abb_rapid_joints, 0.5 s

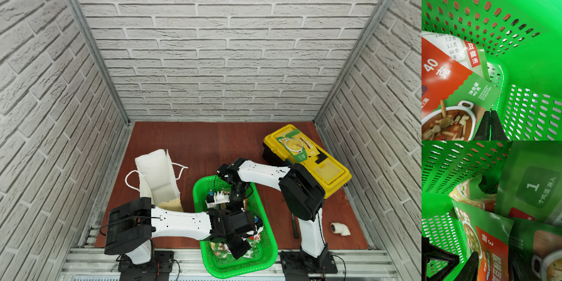R joints 46 117 80 -72 -35 -41, 139 -16 54, -61 22 -76, 77 -8 -64, 34. L joints -78 92 52 -22 13 -22, 35 -63 59, -14 -49 -86, -83 -41 38, 0. Camera -121 59 883, 63 1 -78, 1 -100 0
T_ROB_R: MoveAbsJ [46.4,117.3,80.3,-72.5,-35.5,-41.0], vmax, fine, tool0;
T_ROB_R: g_MoveTo 34.3;
T_ROB_L: MoveAbsJ [-77.8,92.0,52.0,-22.0,13.5,-21.8], vmax, fine, tool0;
T_ROB_L: g_MoveTo 0.0;

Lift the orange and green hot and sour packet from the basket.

T_ROB_R: MoveAbsJ [46.6,118.3,80.9,-72.8,-35.4,-41.3], vmax, fine, tool0;
T_ROB_R: g_MoveTo 34.5;
T_ROB_L: MoveAbsJ [-78.5,96.4,47.0,-11.9,12.9,-22.2], vmax, fine, tool0;
